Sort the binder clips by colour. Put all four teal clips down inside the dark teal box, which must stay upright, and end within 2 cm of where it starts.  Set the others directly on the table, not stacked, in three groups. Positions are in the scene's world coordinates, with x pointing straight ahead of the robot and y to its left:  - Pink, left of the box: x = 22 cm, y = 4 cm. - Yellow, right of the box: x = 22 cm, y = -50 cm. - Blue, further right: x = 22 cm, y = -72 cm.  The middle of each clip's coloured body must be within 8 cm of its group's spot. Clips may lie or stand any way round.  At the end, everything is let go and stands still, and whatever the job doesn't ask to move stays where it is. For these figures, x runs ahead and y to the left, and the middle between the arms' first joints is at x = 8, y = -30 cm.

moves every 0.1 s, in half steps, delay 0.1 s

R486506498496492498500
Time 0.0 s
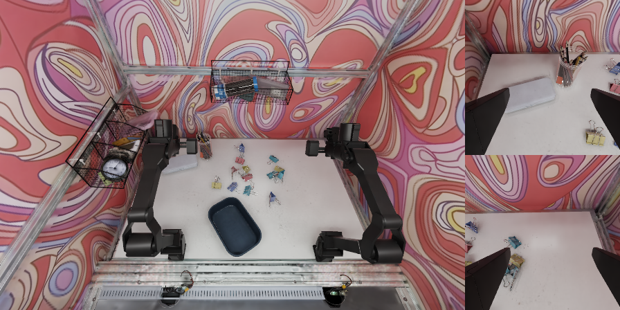C550 R597650390500562578600502499086 L444652393499564577600502500087

R446520493486472491500
R394536477474444486500
R358550454465422479500
R344552427464408479500
R351548408464406479500
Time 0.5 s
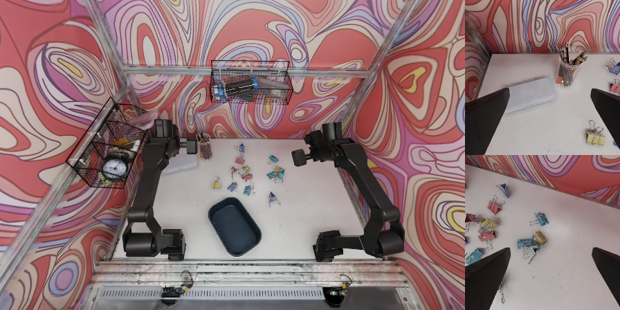C550 R574658383478577560592495540086 L444652393499564577600502500087

R372538401469412481500
R407526410476428485500
R446514442486454491500
R481506475495480497500
R495502496
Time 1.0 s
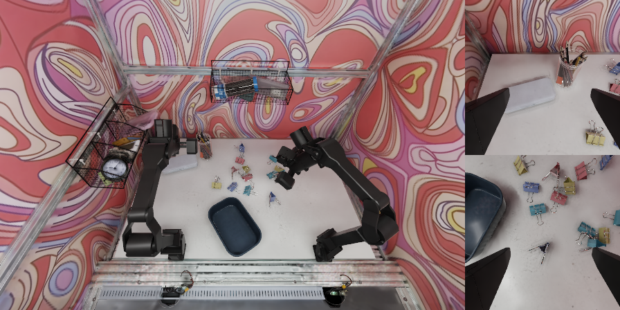C550 R550665363462590524552499585086 L444652393499564577600502500087

hold
hold
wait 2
R498518504495504496500
R492566507482516487500
R486624507467528476500
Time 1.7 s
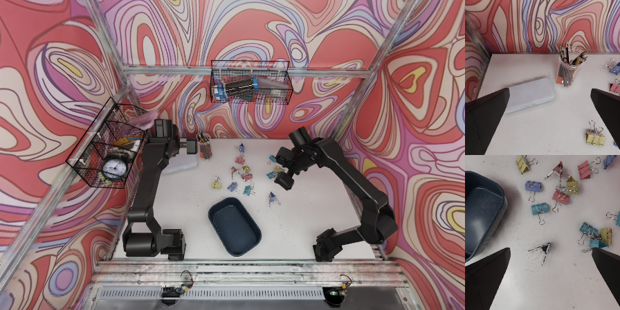C550 R550667363464591522553501585086 L444652393499564577600502500087

R490662498461536464500
R500664485464536459500
R507640475474532461500
R509592480484522473500
R506538492494508489500
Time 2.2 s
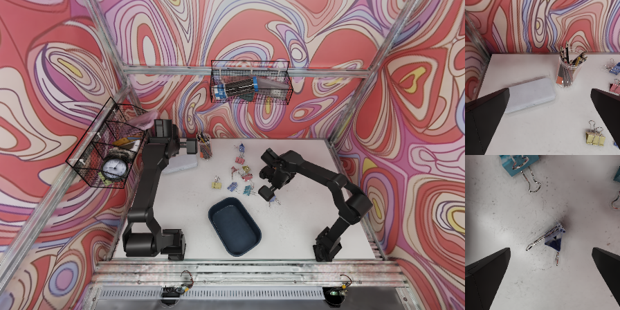C550 R549702361497600502575501566086 L444652393499564577600502500087

R503506499
R500500500
hold
hold
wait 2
R504512502501506498460
